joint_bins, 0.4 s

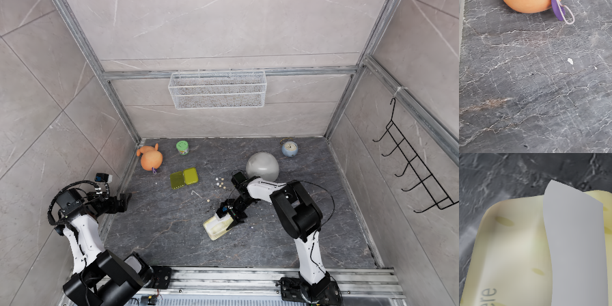R joints 37 120 73 -42 -48 -93, 223 20 34, -43 61 -66, 78 62 7, 66. L joints 51 59 42 -35 37 38, 246 447 176, 78 0 -63, 0 -100 0, 94. Camera -99 -57 876, 64 8 -76, 8 -100 -4

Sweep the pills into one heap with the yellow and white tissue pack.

130 145 157 131 129 151 71 128 128 128 128 128 128 255
